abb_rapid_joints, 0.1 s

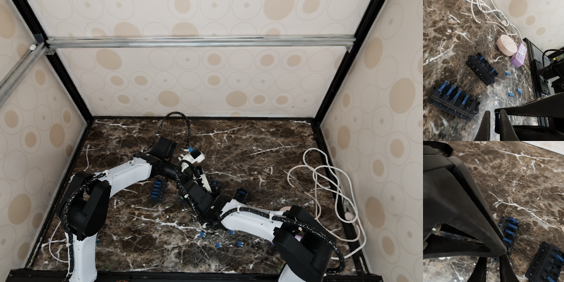R joints 53 93 54 -14 33 25, 313 -52 114, 74 6 -67, 21 -97 14, 16. L joints -29 120 83 -24 59 18, 336 -43 123, -19 -87 -45, -82 -11 56, 10. Camera -100 -74 929, 62 -1 -79, -2 -100 -1
T_ROB_R: MoveAbsJ [52.6,93.1,54.2,-14.3,33.3,25.3], vmax, fine, tool0;
T_ROB_R: g_MoveTo 15.6;
T_ROB_L: MoveAbsJ [-28.6,120.0,82.9,-23.9,59.1,17.8], vmax, fine, tool0;
T_ROB_L: g_MoveTo 10.1;

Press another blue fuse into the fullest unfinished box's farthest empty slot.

T_ROB_R: MoveAbsJ [52.7,93.1,54.3,-14.2,33.3,25.2], vmax, fine, tool0;
T_ROB_R: g_MoveTo 9.4;
T_ROB_L: MoveAbsJ [-28.7,119.9,83.5,-25.0,58.8,18.1], vmax, fine, tool0;
T_ROB_L: g_MoveTo 0.0;
